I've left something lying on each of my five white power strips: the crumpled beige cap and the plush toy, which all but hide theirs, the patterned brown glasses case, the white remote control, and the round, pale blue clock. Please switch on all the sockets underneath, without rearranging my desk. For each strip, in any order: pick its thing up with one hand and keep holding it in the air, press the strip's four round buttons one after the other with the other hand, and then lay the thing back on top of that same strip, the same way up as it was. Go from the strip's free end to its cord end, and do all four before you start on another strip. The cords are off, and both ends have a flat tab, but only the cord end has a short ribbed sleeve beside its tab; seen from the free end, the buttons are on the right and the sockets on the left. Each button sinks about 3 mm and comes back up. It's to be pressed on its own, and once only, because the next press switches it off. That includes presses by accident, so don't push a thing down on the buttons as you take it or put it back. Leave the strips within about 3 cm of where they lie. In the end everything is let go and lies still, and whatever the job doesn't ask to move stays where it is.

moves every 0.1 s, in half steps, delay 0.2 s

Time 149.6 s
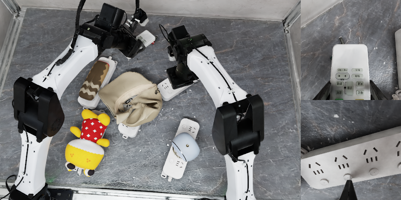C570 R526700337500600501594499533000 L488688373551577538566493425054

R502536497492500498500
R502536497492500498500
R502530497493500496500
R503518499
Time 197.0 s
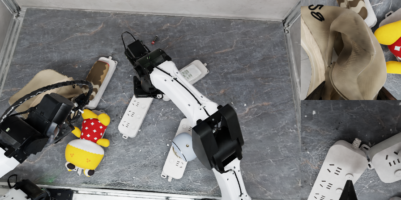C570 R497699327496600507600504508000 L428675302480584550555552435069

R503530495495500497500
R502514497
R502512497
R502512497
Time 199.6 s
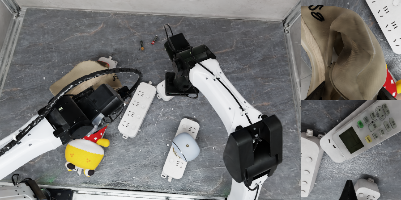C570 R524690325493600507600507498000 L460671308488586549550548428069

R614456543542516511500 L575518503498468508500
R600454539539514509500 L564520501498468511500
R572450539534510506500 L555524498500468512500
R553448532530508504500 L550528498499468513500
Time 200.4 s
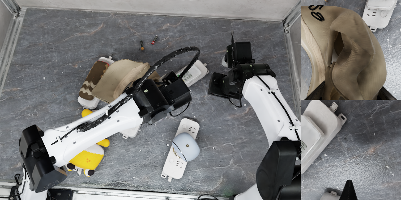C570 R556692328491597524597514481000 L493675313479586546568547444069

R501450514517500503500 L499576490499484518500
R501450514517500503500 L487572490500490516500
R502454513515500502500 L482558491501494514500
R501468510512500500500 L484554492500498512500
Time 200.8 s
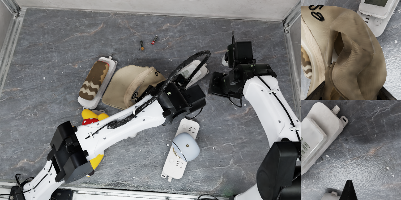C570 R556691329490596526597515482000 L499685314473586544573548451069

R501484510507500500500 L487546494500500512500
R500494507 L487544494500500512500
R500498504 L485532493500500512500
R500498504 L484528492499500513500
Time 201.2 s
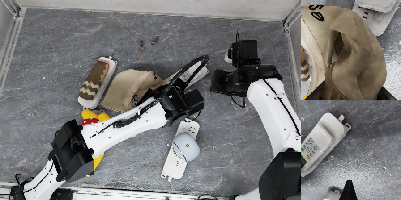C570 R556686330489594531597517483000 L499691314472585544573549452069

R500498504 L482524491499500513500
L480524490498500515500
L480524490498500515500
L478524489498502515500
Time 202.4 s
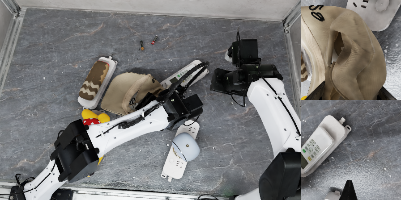C570 R556685330489594532597517483000 L497695313467584543570553452069

L502494501
L502494501
L502494501
L502494501
L502494501
L502496501501500498525
L502494501501500498525
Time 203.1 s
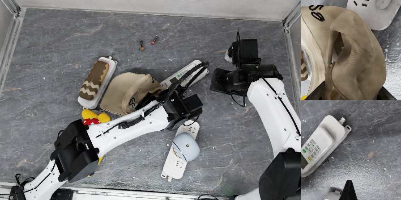C570 R556685330489594532597517483000 L497695312466584543570553452069

L502496501501500498516
L503496499
L503496499
L502496501
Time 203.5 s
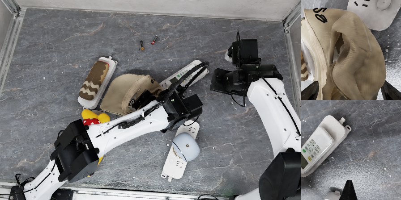C570 R556685330489594532597517483000 L496695313466583543570553452094

L503496499
L502496501
L503496499
L503496499
L503496499
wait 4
L506488494
L510476487
L518452474500500496500
L522438460502500497500
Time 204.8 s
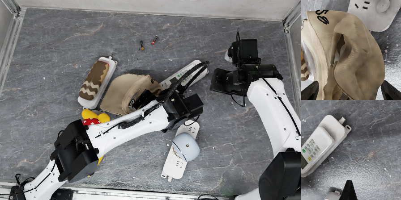C570 R556686330489594532597517483000 L497694313467583544571553453094

L507420457499500490500
L489406463495500485500
L436428501478494487500
L401446536463488485500
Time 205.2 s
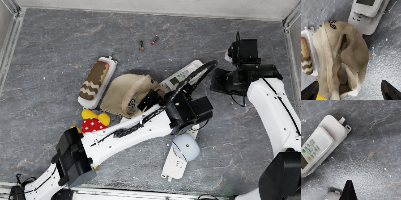C570 R556686330489594532597517483000 L502682308473584547573549453094

L372480565453486486500
L360510574444486488500
L372532565445492483500
L390538558446496477500
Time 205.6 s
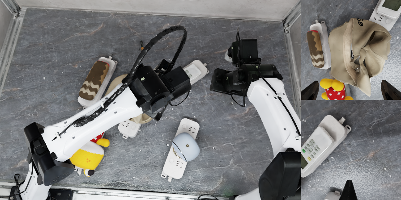C570 R556686330489594532597517483000 L487669316480591535583535457094

L397540555451500468500
L399536558457498463500
L404542559464500459500
L411546563469500455500
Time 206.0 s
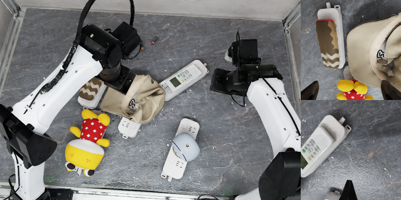C570 R556686330489594532597517483000 L461672331488599510591515462094

L439564552475504459500
L463584543479506464500
L498592527483510474500
L522592511486512480500
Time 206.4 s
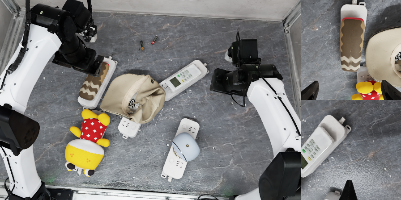C570 R556686330489594532597517483000 L444674339503600502595498468094

L528574508489512487500
L522556506493508489500
L519542507493508491500
L517542503491506492500
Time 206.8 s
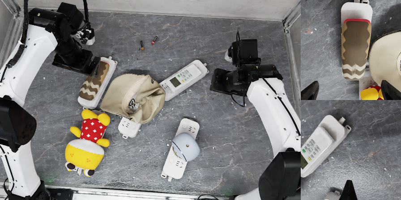C570 R556686330489594532597517483000 L443681341509600498594491466094

L516542500491506492500
L516542500491506492500
L512538500491506495500
L508528498493504496500
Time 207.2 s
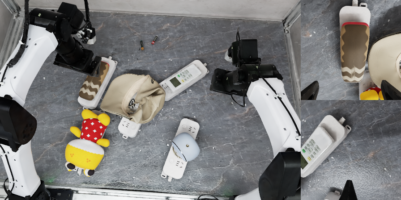C570 R556686330489594532597517483000 L444682341510599498593490465094

L505512499
hold
hold
hold
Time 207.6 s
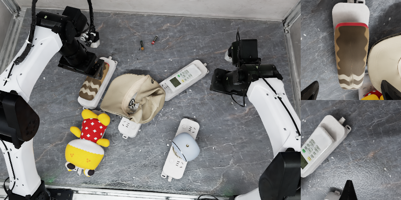C570 R556686330489594532597517483000 L446687341513599494592486464094

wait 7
L503516502502500504500
L506534501
L508552498503500507500
L508558502505500508500
L507548509508498507500
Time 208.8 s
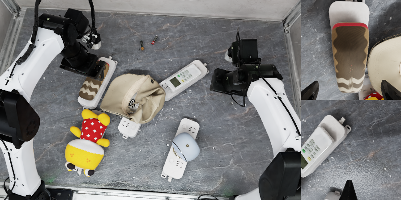C570 R556686330489594532597517483000 L446690341512599493592486463094

L503538514510496503500
L502530513508496502500
L499526509505496503500
L499514509505498503500
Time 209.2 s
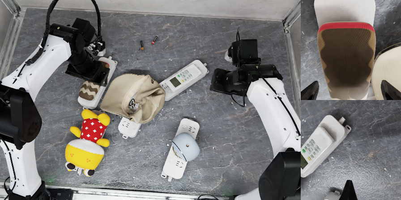C570 R556686330489594532597517483000 L448698340510599494592488462094

L499510506
L498506503
L497506501
L496504500
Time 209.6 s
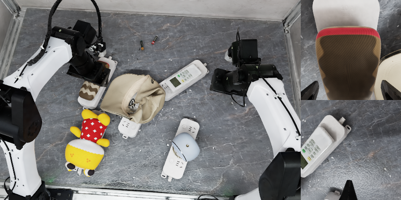C570 R556686330489594532597517483000 L448700341511599495592488462094

L496504500
L496506500
L498504499
hold
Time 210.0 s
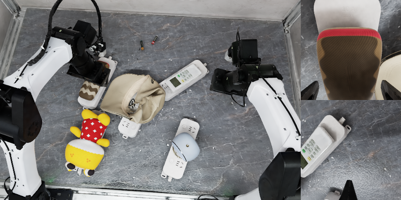C570 R556686330489594532597517483000 L448700341510599496592489462094

hold
hold
hold
hold
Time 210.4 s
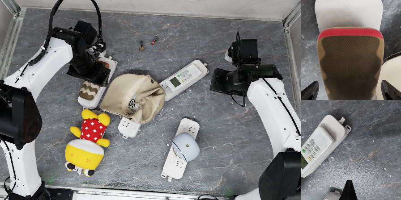C570 R556686330489594532597517483000 L448700341509600496592490463094

L498502499500500500495
L500502500500500500495
L500500500500500500490
L499498502500500500490
L499498502500500500490
L499498502500500500490
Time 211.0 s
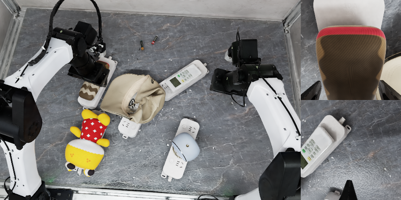C570 R556686330489594532597517483000 L448701341509600496592490463084

L501498503501500498490
L501498503501500498490
L501498503501500498490
L499498502500500500490
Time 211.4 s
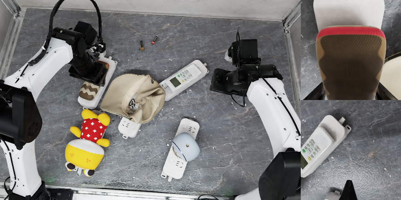C570 R556686330489594532597517483000 L448701341509600496592490463069

L499498502500500500490
L499498502500500500490
L501498503501500498495
L502498504501500498495
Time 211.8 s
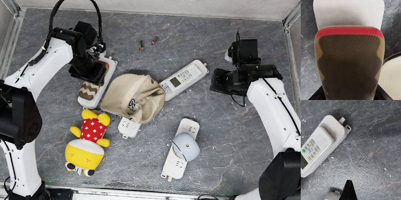C570 R556686330489594532597517483000 L448701341509600496592490463062

L501498503501500498495
L502498501500500500505
hold
hold
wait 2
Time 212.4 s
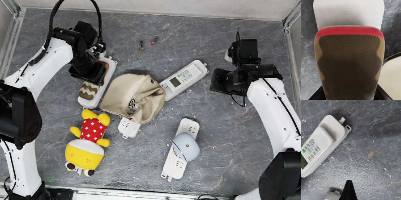C570 R556686330489594532597517483000 L448701341509600496592490463062

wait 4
R480498498500494500500 L500482500
R462494498500488500500 L500464500
R423486496502476501500 L477438496
R391480495503466502500 L453422486
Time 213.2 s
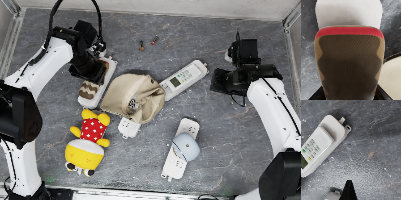C570 R555686330489594532597517484000 L448699342509600497592490463062

R364476493506456501500 L412436475497496501500
R352476490506452501500 L377442472497494501500
R347478487508450502500 L358452473503490499500
R347480487510448503500 L355466469503492499500
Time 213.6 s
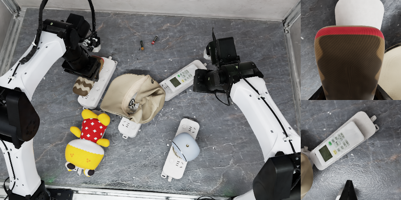C570 R534682330482593532598517505000 L439693342509599495593490466062

R347482487509448505500 L377480468502492501500
R346482492510450506500 L393486475503494499500
R344482492511450509500 L421484480504496500500
R343484489513452510500 L439480484506496501500
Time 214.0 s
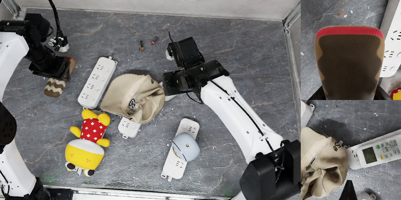C570 R512680328474591531594517529000 L418691339510599495596489475062

R342486491514452511500 L465476488507500500500
R338486494516454512500 L485476491507502500500
R337490495516454512500 L496478491506504501500
R336492497517456515500 L499478490506502501500
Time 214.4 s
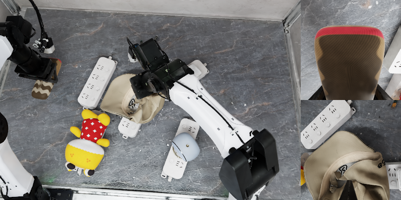C570 R487679327464589528584517552000 L409691338510599495597489479062

R340504495517458515500 L499478490506502501500
R343514494516460516500 L499478490506502501500
R369532493513466513500 L498480492506502501500
R393546496511472513500 L498488496
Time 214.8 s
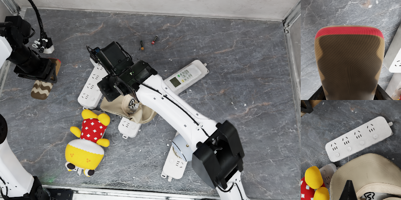C570 R462680326454585525570517570000 L409690337510599495597489478062

R436548499508482510500
R460540504508488510500 L498506499
R477514507507494511500 L498508499
R484502507505494510500 L499506502
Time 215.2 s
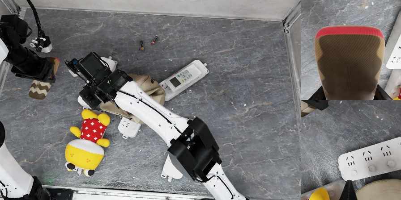C570 R447690324450584522560516578000 L409687336510599498597490477062

R486496503505494508500 L499504502
R486492503505494508500
R490494501503496507500
R490496501503496507500
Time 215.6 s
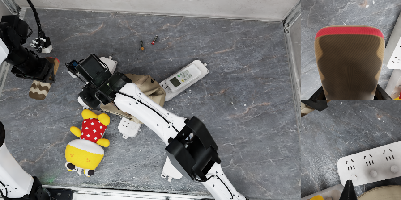C570 R446692324448583523560516579000 L409688336510600498597490477062

R493498500501496505500
R496496500
R498494499
R500496500
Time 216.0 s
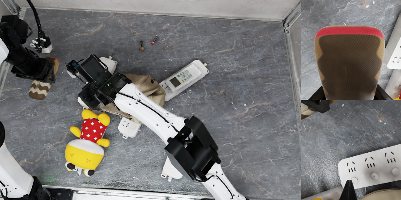C570 R445692325446581523558516580000 L409688336510600498597490477062

hold
R502494501
R502494501
R502494501
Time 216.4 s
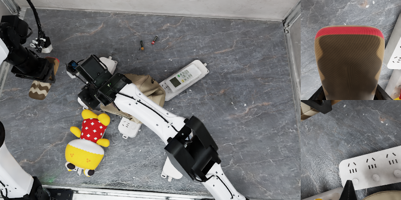C570 R444692324446581522557517580000 L409688336510600498597490477062

R502494501
R502494501
R502494501
R502494501
R502494501
R502494501
R502494501
R502494501
R500494500
R506508501499500497500
R511520502498502496500
R512534500494502494500
R511546497493500491500
R507548497493500491500
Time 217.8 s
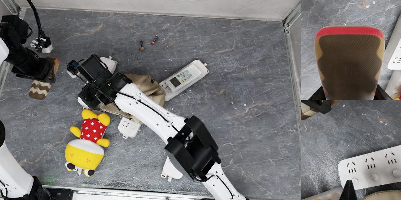C570 R445693325446581522558517580000 L409688337510600498597490477062

R504556493493500491500
R504562493492500490500
R505570491490500489500
R507574492490500489500
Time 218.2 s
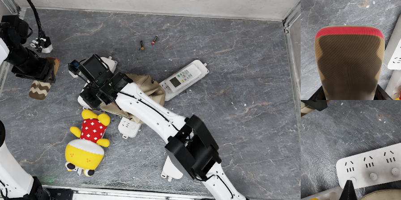C570 R446693325446581522558517580000 L409688337510600498597490477062

R507580492492500490500
R507574492492500490500
R503564495493500491500
R501550498494500494500
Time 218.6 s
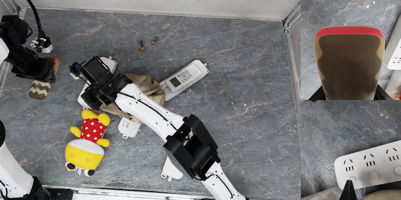C570 R447697324448583521558517579000 L409688337510600498597490477062

R501546498496500495500
R499546497496500495500
R499546497496500495500
R502542497496500495500
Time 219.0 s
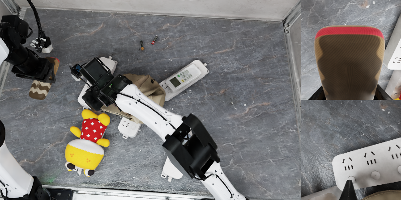C570 R447698324449583520559517579000 L409688337510600498597490477062

R502532497
R502516497
R502514497
R503516495
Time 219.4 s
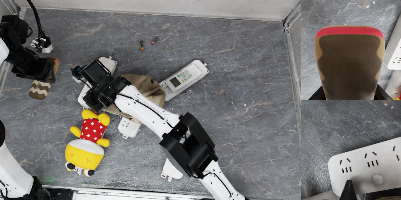C570 R446702324449584520559517579000 L409688337510600498597490477062

R506516494
R506516494
R506514494
R506512494
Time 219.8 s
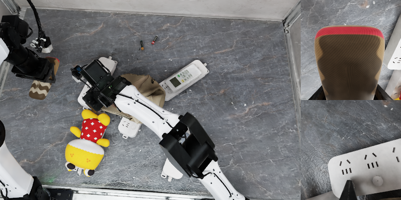C570 R446702325449583520559517579000 L409688337510600498597490477062

R506510494
R506510494
R506510494
R506510494
R506510494
R505510496
R505510496
R505510496
R505510496
R499468497502500501500
R495426501508500507500
R497408505508500510500
R498390511512502512500
R501392529515504514500
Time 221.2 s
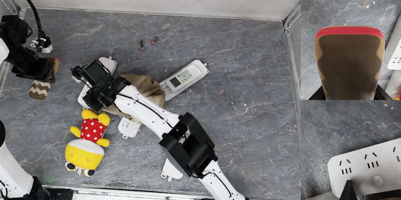C570 R447702324449584519559517579000 L409688337510600498597490477062

R502392543517506518500
R504392559519508519500
R507390574522510522500
R500396574523510521500
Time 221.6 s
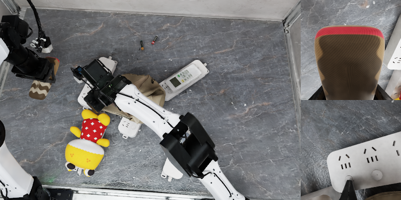C570 R449702324452586518560518578000 L409688337510600498597490477062

R490406567523508521500
R479410550523504521500
R475416538521502520500
R472416535521500520500
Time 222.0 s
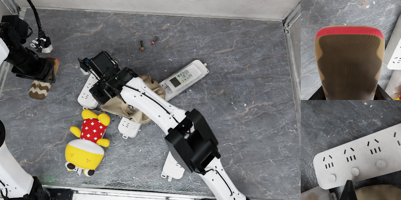C570 R453700330452586520564517575000 L409688337510600498597490477062

R472414535521500520500
R472412535521500520500
R472410535523500521500
R476418532521500520500
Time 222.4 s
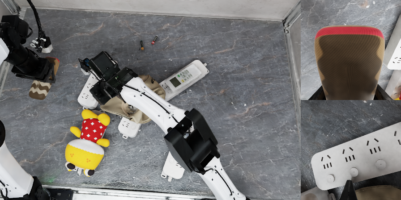C570 R453701330453586520564517575000 L409688337510600498597490477062

R483434525517500515500
R490444517512500512500
R492450514510500511500
R496460507508500507500
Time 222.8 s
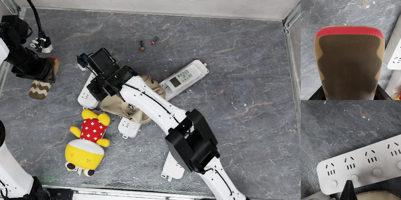C570 R450696333449582524563517576000 L409688337510600498597490477062

R499470502504500505500
R498482499
R499496497
R499506497
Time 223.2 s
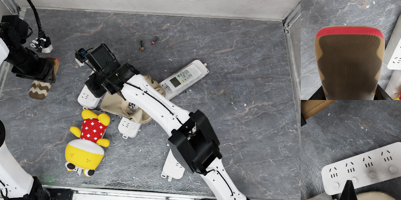C570 R449690335446579528563516576000 L409688337510600498597490477062

R502508497
R501508498
R501508498
R499508497
R499508497
R501508498
R501508498
R501508498
R500522496498500496500
R503536495494500494500
R503550495492500493500
R504564493491500492500
R504574493490500489500
R505584491488500488500
R505588491487500487500
R505584491488500488500
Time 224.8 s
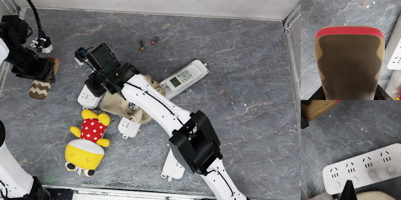C570 R449691335446579528563516576000 L409688337510600498597490477062

R506578490490500489500
R508572491491500492500
R508566491492500493500
R505562491492500493500
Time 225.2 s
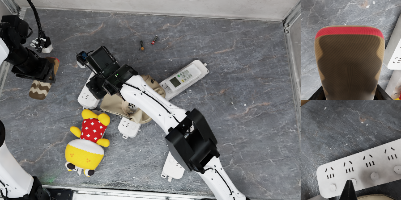C570 R450696334448581526563516576000 L409688337510600498597490477062

R504554493494500494500
R503548495494500494500
R503548495494500494500
R503550495494500494500
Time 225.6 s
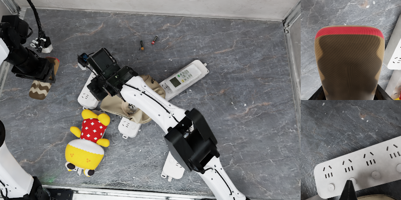C570 R450698334448582525563517576000 L409688337510600498597490477062

R503546495494500494500
R504536493496500495500
R502518497
R503514495
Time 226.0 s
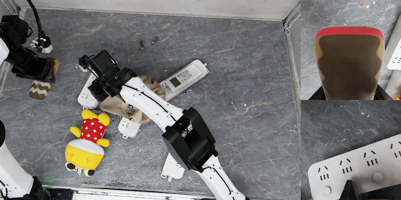C570 R450702334449583524563517576000 L409688337510600498597490477062

R506514494
R504514493
R504514493
R506512494
R506512494
R506512494
R506512494
R508512495
R508512495
R506510494
R506512494
R506510494
R508510495
R505510496
R503470499502500501500
R498428503506500506500
R500410507509500508500
R499392509512502512500
